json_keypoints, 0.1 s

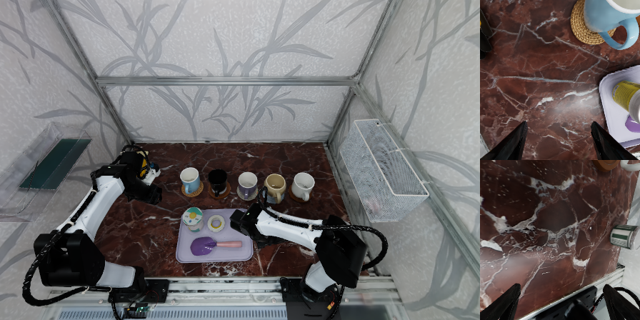R 164 -204 92, 21 -51 -83, 6 -84 53, 93. L 298 295 151, 23 -6 -97, -26 -97 0, 71. Camera -117 -56 883, 64 0 -77, 0 -100 0
{"right": {"points": [139.1, -142.5, 191.8, 160.6, -156.5, 61.8, 167.5, -251.5, 121.9]}, "left": {"points": [270.3, 302.7, 267.2, 286.9, 251.5, 150.7, 310.1, 339.2, 150.8]}}

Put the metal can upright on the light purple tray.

{"right": {"points": [142.5, -168.1, 190.2, 184.5, -188.1, 65.9, 160.9, -281.9, 124.6]}, "left": {"points": [270.2, 302.7, 267.2, 287.0, 251.8, 150.8, 310.1, 338.9, 150.9]}}
